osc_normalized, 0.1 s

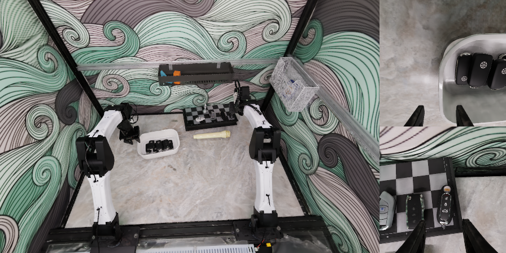R 641 -321 135, 69 -1 -73, -2 -100 -1, 42. L 438 275 101, 0 -10 -99, 18 -98 10, 36. Camera -108 -21 856, 65 -1 -76, -4 -100 -2

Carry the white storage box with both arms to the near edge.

[-0.034, 0.058, 0.039, 0.002, 0.008, 0.008, 0.09, 0.000, 0.000, 0.000, 0.000, 0.000, 0.000, 0.23]
